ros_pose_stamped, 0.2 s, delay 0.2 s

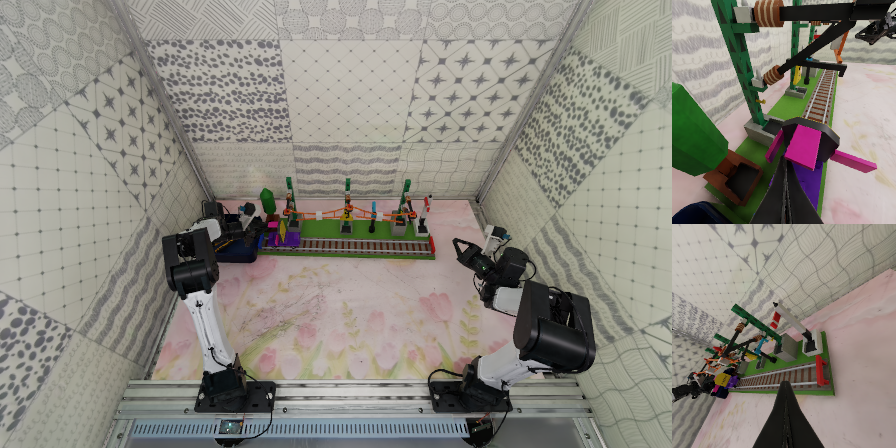R 396 -337 159, 91 38 -17, 17 -71 -69, 0. L 504 282 105, 39 -88 -28, -92 -40 -3, 0. Camera -135 44 878, 64 0 -76, 0 -100 0
right_pose: {position: {x: 0.3961, y: -0.3370, z: 0.1589}, orientation: {x: -0.752, y: 0.143, z: -0.536, w: 0.356}}
right_gripper: {position: 0.0000}
left_pose: {position: {x: 0.5041, y: 0.2819, z: 0.1046}, orientation: {x: 0.662, y: -0.448, z: 0.509, w: 0.319}}
left_gripper: {position: 0.0000}

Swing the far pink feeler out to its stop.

right_pose: {position: {x: 0.3963, y: -0.3371, z: 0.1592}, orientation: {x: -0.752, y: 0.143, z: -0.536, w: 0.356}}
left_pose: {position: {x: 0.5038, y: 0.2766, z: 0.1004}, orientation: {x: 0.663, y: -0.437, z: 0.508, w: 0.335}}
